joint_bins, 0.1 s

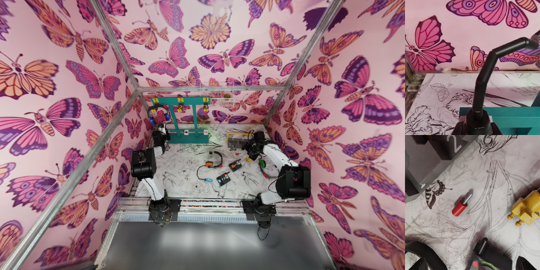R joints 0 89 63 -46 -11 45, 338 -272 101, 32 20 -93, -64 -68 -37, 74. L joints 10 108 56 36 9 4, 527 374 146, 96 2 -26, 2 -100 -2, 20. Camera -107 35 872, 63 3 -78, 2 -100 -2

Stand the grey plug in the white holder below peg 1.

131 135 133 118 127 137 206 128 129 128 130 128 128 17
